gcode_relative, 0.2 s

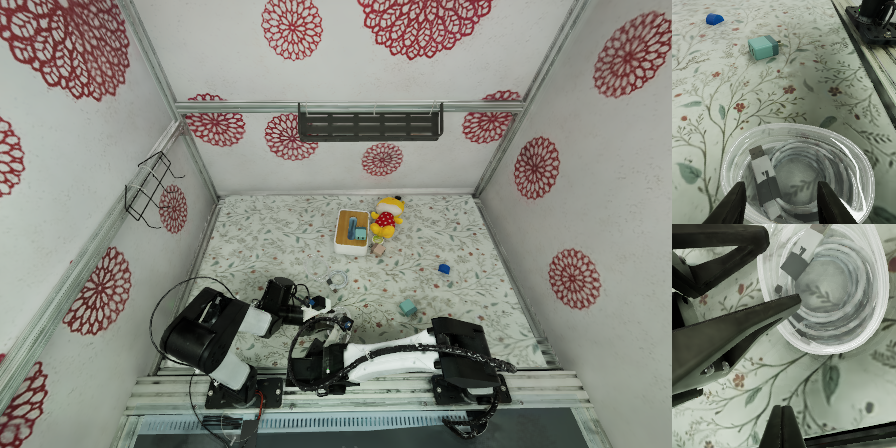R 97 96 56, 54 14 -83, -39 -83 -39, 0. L 186 75 46, 3 -92 -39, -100 -3 0, 44. Camera -134 62 879, 64 -1 -77, -2 -100 0

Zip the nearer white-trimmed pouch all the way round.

T1 G91 G1 X-0.1 Y0.3 Z0.0
T2 G91 G1 X11.0 Y-11.7 Z22.6 A-4.6 B-3.8 C-2.0 S44.2
